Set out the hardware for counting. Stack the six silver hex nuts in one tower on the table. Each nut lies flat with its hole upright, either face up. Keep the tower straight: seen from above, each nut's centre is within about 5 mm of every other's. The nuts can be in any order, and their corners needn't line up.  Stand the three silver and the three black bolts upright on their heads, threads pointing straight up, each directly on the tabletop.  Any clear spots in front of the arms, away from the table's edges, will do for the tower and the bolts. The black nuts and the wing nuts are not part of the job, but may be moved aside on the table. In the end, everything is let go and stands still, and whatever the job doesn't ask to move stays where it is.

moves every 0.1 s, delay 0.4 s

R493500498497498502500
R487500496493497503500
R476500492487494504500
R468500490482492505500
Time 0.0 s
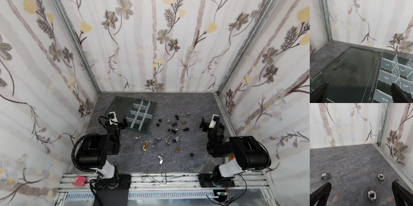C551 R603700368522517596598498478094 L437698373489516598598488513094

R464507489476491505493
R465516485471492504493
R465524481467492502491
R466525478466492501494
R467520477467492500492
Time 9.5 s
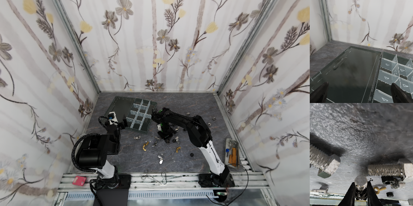C551 R527723337516594470588500548015 L437698373489516598598488513094

R513485544523499510490
R509484541522499510490
R509481547525500512490
R507479552527499513490
R506479546524499511490
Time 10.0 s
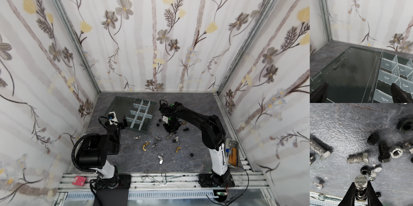C551 R534713348505599489589501545015 L437698373489516598598488513094

R507478551526499512490
R506477554528499512490
R505476548526499511490
R506473553527500512490
R506471556530500513490
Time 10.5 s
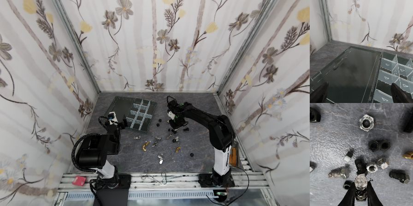C551 R542715360496600506590501544015 L437698373489516598598488513094

R504471551528500512490
R505469553529500513490
R503466558530499514490
R501465553528498513490
R503463556530499513490
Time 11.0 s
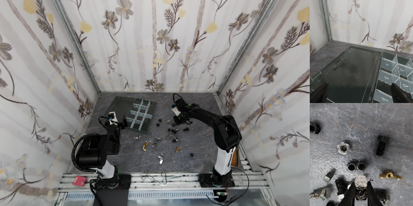C551 R549717373488596525591500542015 L437698373489516598598488513094

R503463558532499513490
R501465552529498512490
R503466555530499513490
R504467558531499513490
R503472551527498511490
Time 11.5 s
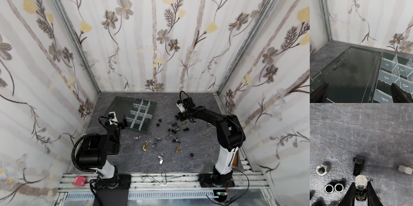C551 R555718386480588544591500540015 L437698373489516598598488513094

R505473552528498511490
R506469554530498512490
R504467550529498511490
R506471550529499510490
R506473551530499510490
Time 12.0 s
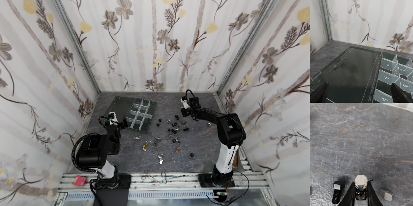C551 R561717401473574562592501539015 L437698373489516598598488513094

R505472549529498510490
R507474551528498509490
R507469553527499508490
R506469551526499507490
R502469538521499506490
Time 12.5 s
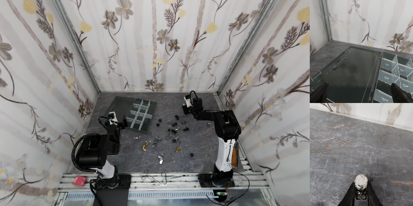C551 R567722413468559574593502538015 L437698373489516598598488513094

R501476529516498505490
R501481524513499504490
R501485523511499504490
R502488520509500503490
R502490517508500502490
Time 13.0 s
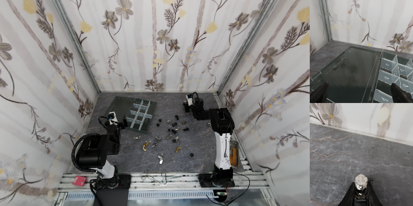C551 R571725427465544583592501538015 L437698373489516598598488513094

R502490513506500502490
R501493510505500502490
R501497508505500502490
R501500507504501502490
R501502506504501502490
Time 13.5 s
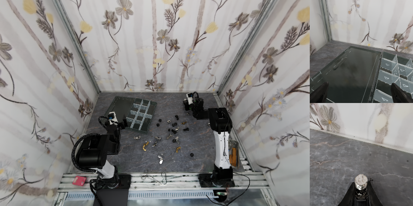C551 R572725432463538585592500539015 L437698373489516598598488513094

R501503505
R501503505
R501503504
R501503503
R501503503
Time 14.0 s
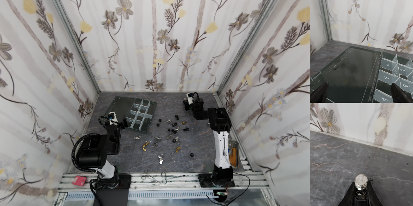C551 R572725433463535586592500540015 L437698373489516598598488513094

R501503503
R501503503
R501503502
R501503501
R501503500
R500502500
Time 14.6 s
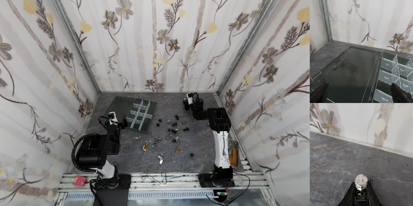C551 R571725434463534586592499540015 L437698373489516598598488513094

R500502499
R500502499
R500502499
R500502499
R500502499
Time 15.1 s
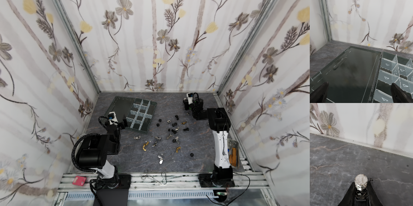C551 R571725434462533587592500540015 L437698373489516598598488513094

R500502499
R500502499
R500502499
R500502499
R500502499
R500502499
R500502499
R500502499
R500502499
R500502499
R500502499499500499514
R500502499499500499513
R500502500499500499512
R500497501
R500498501
R500498501
R500488501
R500479501
R500464501498497499500
R500448501495494498500
R498439497493489495500
R495423497495485494500
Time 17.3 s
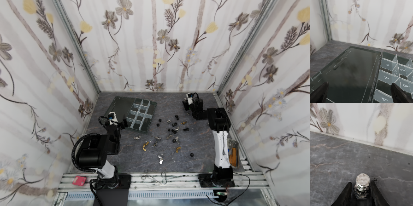C551 R572726434463535586592501540027 L437698373489516598598488513094

R493427499501487496500
R490440490500484495500
R489457480497482494500
R486464473494479492500
R485459472495478491500
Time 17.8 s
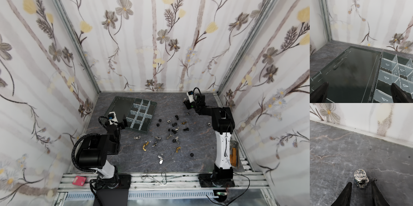C551 R573722431460553575589504545028 L437698373489516598598488513094

R485452473497477490500
R486450472498477489500
R487452471498476488500
R487457469497476488500
R486461468497476487505
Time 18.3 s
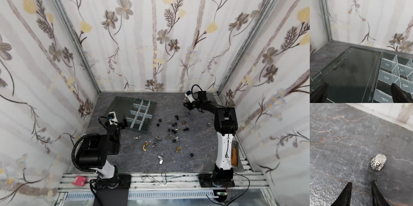C551 R571722420454571553580507560028 L437698373489516598598488513094

R486464468498476486505
R487468467498477484500
R489469468498477483500
R491470470500478483500
R492470471501478483500
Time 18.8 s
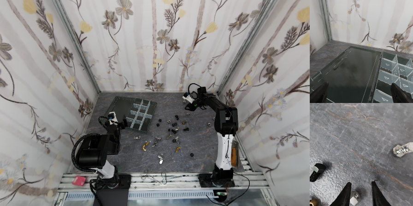C551 R570718406456585528563507577031 L437698373489516598598488513094

R494472471501478482500
R494469473502478482500
R493466475505478482505
R494466476506478482505
R494468476507479482500
